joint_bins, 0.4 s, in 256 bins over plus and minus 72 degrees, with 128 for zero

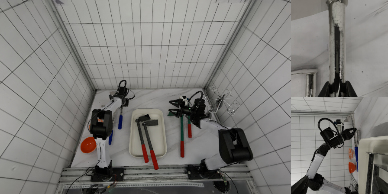R joints 6 90 44 34 -60 79, 372 -122 216, 40 91 -11, -2 -11 -99, 92. L joints -10 122 93 -32 -14 -4, 518 256 73, 51 16 -84, 2 -98 -17, 21. Camera -106 59 896, 64 -1 -77, -2 -100 -1

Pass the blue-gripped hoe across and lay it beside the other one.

128 128 128 128 128 128 255 128 130 125 129 130 128 0
